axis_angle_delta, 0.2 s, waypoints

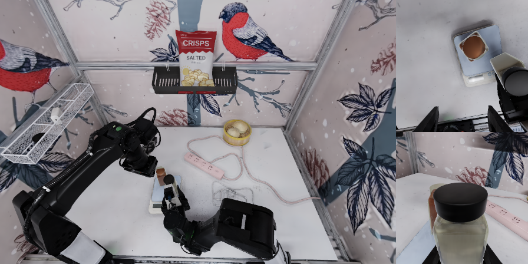R 258 79 106, 95 28 -12, 29 -95 12, 43. L 275 175 214, 13 -1 -99, -26 -96 -3, 56. Camera -88 -37 802, 70 2 -71, 2 -100 -1

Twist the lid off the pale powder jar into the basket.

right position: 0.3 1.0 -0.4; rotation: 0.95 -0.21 -0.23 6.5; gripper: 0.0
left position: -0.2 -3.3 -1.5; rotation: -0.07 0.69 -0.72 6.0; gripper: 5.7
